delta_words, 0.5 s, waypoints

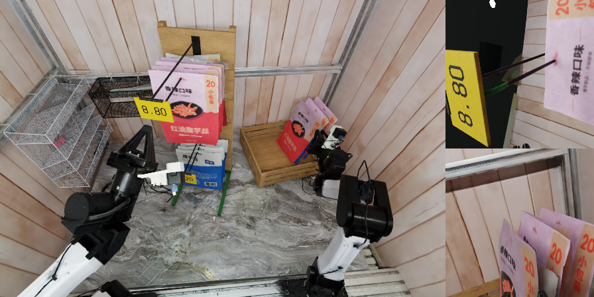R 381 613 618, 7 -14 99, 98 21 -4, 19. L -171 329 340, 33 -58 75, 9 81 58, 2. Camera 858, -1 75 66, 100 1 0

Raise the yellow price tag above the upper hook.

R right 5 down 3 away 3 tipnear 1 cw 1 open 1 L right 1 down 2 tipaway 0 close 1
